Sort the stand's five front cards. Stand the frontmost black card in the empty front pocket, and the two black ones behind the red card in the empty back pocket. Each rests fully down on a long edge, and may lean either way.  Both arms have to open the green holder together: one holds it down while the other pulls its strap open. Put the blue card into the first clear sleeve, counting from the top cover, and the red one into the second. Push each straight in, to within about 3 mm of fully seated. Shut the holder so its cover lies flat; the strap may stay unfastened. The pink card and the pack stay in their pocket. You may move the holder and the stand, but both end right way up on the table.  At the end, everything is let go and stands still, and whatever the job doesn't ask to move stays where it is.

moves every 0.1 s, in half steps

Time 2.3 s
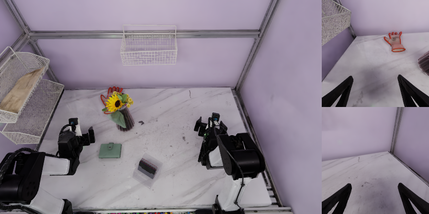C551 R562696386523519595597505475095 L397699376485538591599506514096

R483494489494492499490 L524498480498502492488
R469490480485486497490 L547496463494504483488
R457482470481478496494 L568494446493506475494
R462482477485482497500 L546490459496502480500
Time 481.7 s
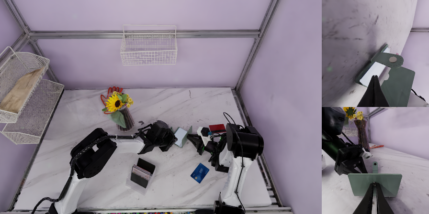C551 R530706369416508554554502584004 L517717369565564540550424542000

R510494492 L483526496494496510500
R507494494 L483526496494496510500
R503494497 L483526496494496510500
R504496499 L483526496494496510500
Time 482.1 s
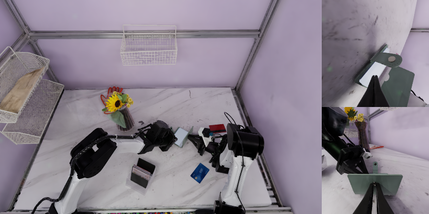C551 R531706368416507554554502584004 L517717370565564540550424541000

L483526496494498510500
L482526494494498510500
L482528494494498510500
L482528494494496510500
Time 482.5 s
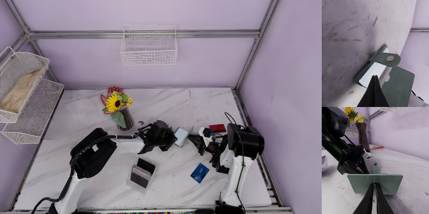C551 R531705368416506554554502584004 L517717370565564541550423541000

L482528494494496510500
L484528493494496510500
L482528494494496510500
L482528494494496510500
L482528494494496510500
R500502500500500500514 L482528494494496510500
R500502500500500500512 L482528494494496510500
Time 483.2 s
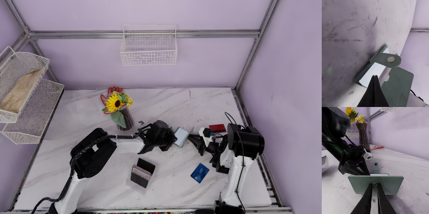C551 R531705367416506553553502584013 L517717370565564541550424541000

R500502502500500500507 L482528494492496510500
R499504504 L486522493493498508500
R499506504 L486522493493498508500
R499506504 L486524491494498510500
R499506504 L486524493494498510500
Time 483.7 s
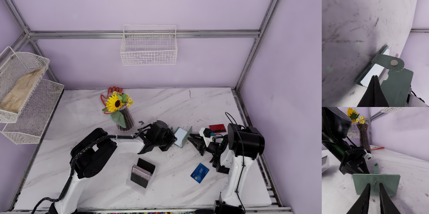C551 R531705367415506553553502585016 L517717370565564541550424541000

R499506504 L486524491494498510500
R501504504 L486524491494498510500
R501504504 L486524491494498510500
L486524491494498510500
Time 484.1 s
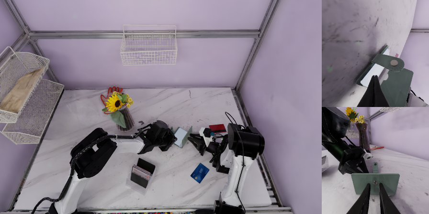C551 R532705368416506553554502584016 L517717370565564541550424541000

L486524493493498508500
L486524491494498510500
L486524491494498510500
L486524493494498510500
L486524491494498510500
L486524491493498508500
L486524491494498510500
L486524491494498510500
R505482497493500485500 L486524491494498510500
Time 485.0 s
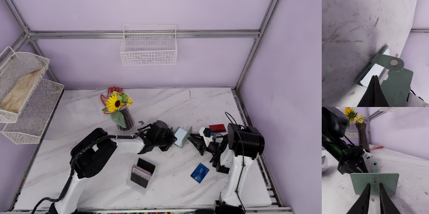C551 R532706368416507554554504584016 L517717370565564541550424541000

R509466494484500473500 L486524491494498510500
R509450496479500461500 L486524491494498510500
R507464492470500455500 L486524491494498510500
R501502487453502453495 L486524491494498510500
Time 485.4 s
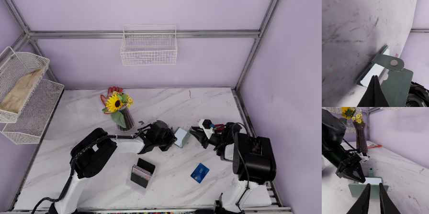C551 R534695371419521555555495583015 L517717370565564541550424541000

R496516480444502451495 L486524491494498510500
R489508480448498448495 L486524493494498510500
R491502477452498447500 L486524493494498510500
R496506474452500449500 L486524491494498510500
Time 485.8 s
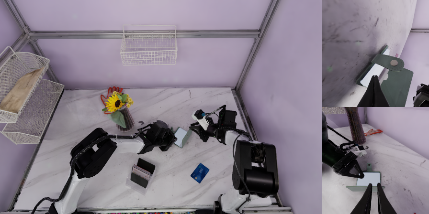C551 R533694374428550548555499583009 L517717370565564541550424541000

R498504474454500449500 L486524491494498510500
R497498478458500450500 L486524491494498510500
R499498484461500451500 L486524491494498510500
R497516486459502452500 L486524491494498510500
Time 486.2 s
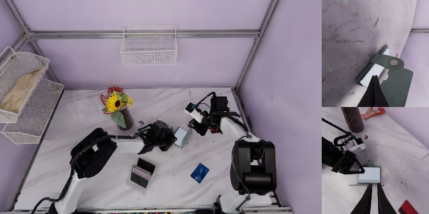C551 R531691375443573538555499584009 L517717370565564541550424541000

R496528489456502450500 L486524491494498510500
R494530489458502450500 L486524491494498510500
R494524493460504449500 L486524491494498510500
R499520494461504451500 L486524491494498510500
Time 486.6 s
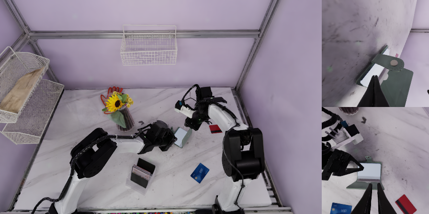C551 R528695378462590523553500585009 L517717370565564541550424541000

R501518494463506451500 L486524493494498510500
R502532489466506458500 L486524491494498510500
R501546484472506467500 L486522491493498508500
R513556475479506478500 L486524491494498510500
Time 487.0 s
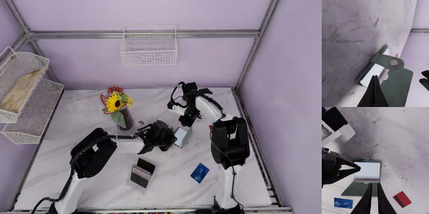C551 R526701380481597512554501584009 L517717370565564541550424541000

R523558473487504488500 L486524491494498510500
R543544464494504493500 L486524491494498510500
R558534455 L486524493494498510500
R567516459 L486524491494498510500
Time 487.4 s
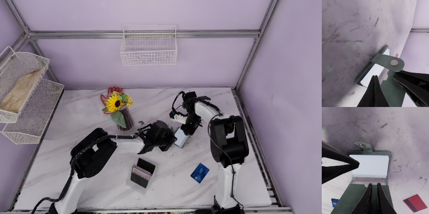C551 R532712373486599503556505583009 L517717370565564541550424541000

R567498469509500502500 L486524493494498510500
R554498476511496502500 L486524493494498510500
R546508476509494502500 L486524493494498510500
R536516476507494503500 L484524493494498510500
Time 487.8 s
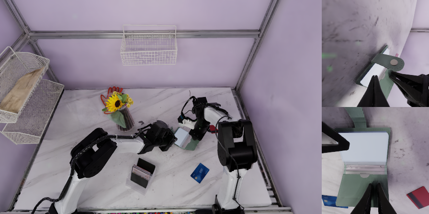C551 R541715368486599505557504582009 L517717370565564541550424541000

R532518477507494503500 L484524493494496510500
R521512485507496503500 L484524493494496510500
R514508491507496503500 L484524493494496510500
R507500496507496505500 L484524493494496510500
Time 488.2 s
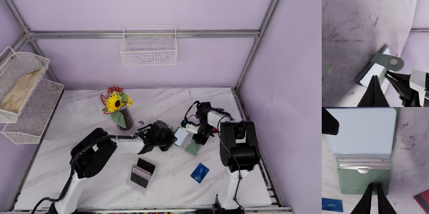C551 R545720366486599505556504583009 L517717370565564541550424541000

R507502492505496503500 L484524493494496510500
R505488493 L484524493494496510500
R503472495 L484524493494496510500
R501462496 L484524493494496510500
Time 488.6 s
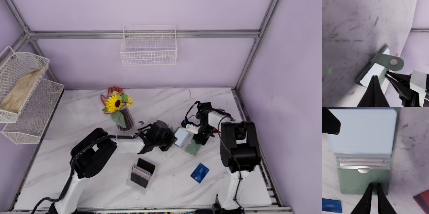C551 R545719366485599506555503583009 L517717370565564541550424541000

R500450500 L484524493494496510500
R500452502 L484524493494496510500
R500458500 L484524493494496510500
R501468496 L484524493494496510500
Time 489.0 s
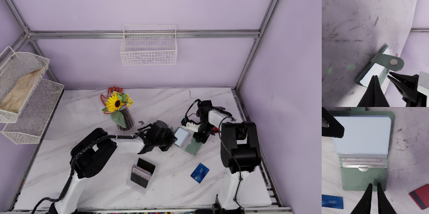C551 R544717367485599506555503583009 L517717370565564541550424541000

R501472494 L484524493494496510500
R501472496 L484524493494496510500
R500476498 L484524493494496510500
R500484500 L484524493494496510500
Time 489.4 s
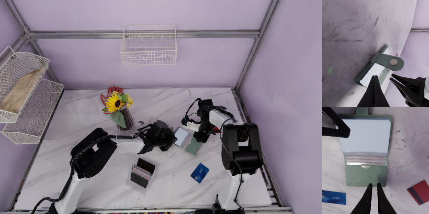C551 R545714366485599507555502584009 L517717370565564541550424541000

R500494500 L484524493494496510500
L484524493494496510500
L484524493494496510500
L484524493494496510500
L484524493494496510500
L484524493494496510500
L484524493494496510500
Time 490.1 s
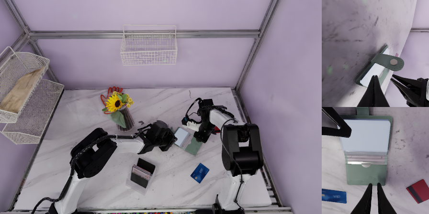C551 R545713366485599507555502584009 L517717370565564541550424541000

R517498513503516503515 L484524493494496510500
R538494525507534505515 L484524493494496510500
R554490533510548506528 L484524493494496510500
R557488539511554506520 L484524493494496510500
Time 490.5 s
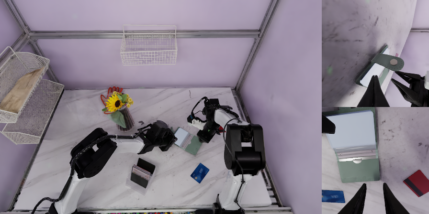C551 R551713367485598510566502575038 L517717370565564541550424541000

R554486543513554505529 L484524493494496510500
R553484546514556507520 L484524493494496510500
R555492547514556507523 L484524493494496510500
R557500545514558507513 L484524493494496510500
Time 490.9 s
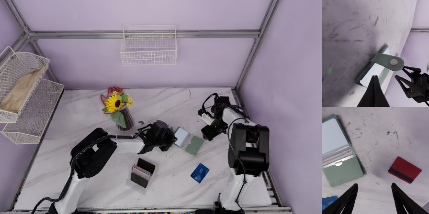C551 R561711373487597520584500554071 L517717370565564541550424541000

R555510545512556508515 L484524493494496510500
R550518542511554506509 L484524493494496510500
R539522537507542505505 L484524493494496510500
R533528532505536505510 L484524493494496510500
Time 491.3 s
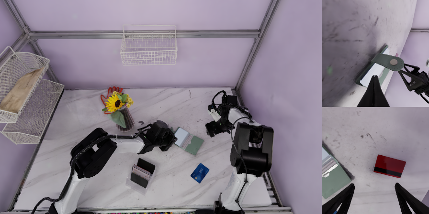C551 R569711378490596528594500533085 L517717370565564541550424541000

R531528528505532503509 L484524493494496510500
R530526526504530501505 L484524493494496510500
R528524525504528501500 L484524493494496510500
R525524521502524500500 L484524493494496510500
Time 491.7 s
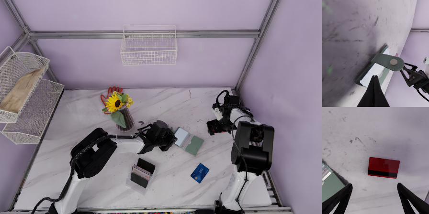C551 R572712380492595531598501522091 L517717370565564541550424541000

R520524518502518500500 L484524493494496510500
R522522518502518500500 L484524493494496510500
R522522518502518500500 L484524493494496510500
R524524517502518500500 L484524493494496510500
